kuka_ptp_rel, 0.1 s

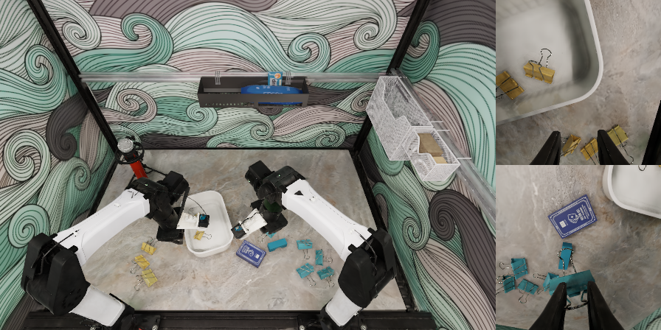R joints 36 93 87 -77 -7 -84, 239 -103 181, 3 16 -99, 85 52 10, 18. L joints -27 88 71 -70 8 60, 234 159 133, -2 -14 -99, -100 -4 2, 37. Camera -134 -60 893, 66 0 -75, 0 -100 0

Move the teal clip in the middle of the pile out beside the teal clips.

R: PTP_REL {A1 -1.61, A2 -1.57, A3 -1.91, A4 -0.72, A5 0.27, A6 -0.20}
R: GRIP(0.0)
L: PTP_REL {A1 -0.72, A2 2.26, A3 2.64, A4 -0.50, A5 0.13, A6 1.67}
L: GRIP(37.6)
